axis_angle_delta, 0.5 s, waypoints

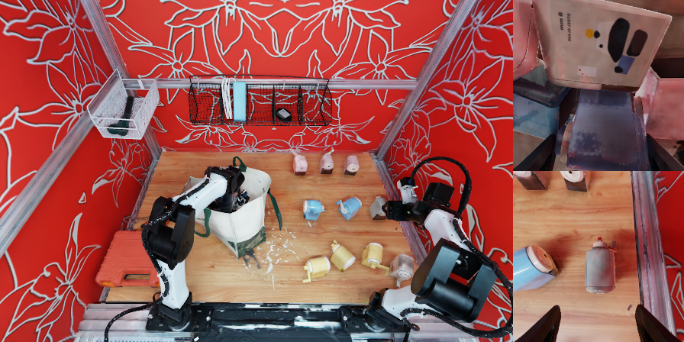R 336 -446 130, 63 1 -78, 1 -100 -1, 69. L 293 189 81, -11 10 -99, -71 -70 1, 78. Camera -135 67 880, 65 0 -76, 0 -100 0

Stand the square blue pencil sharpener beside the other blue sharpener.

right position: 0.0 0.0 0.0; rotation: -0.84 0.06 -0.54 0.1; gripper: 7.0
left position: 2.0 -0.2 3.7; rotation: -0.32 -0.89 -0.33 2.0; gripper: 3.7
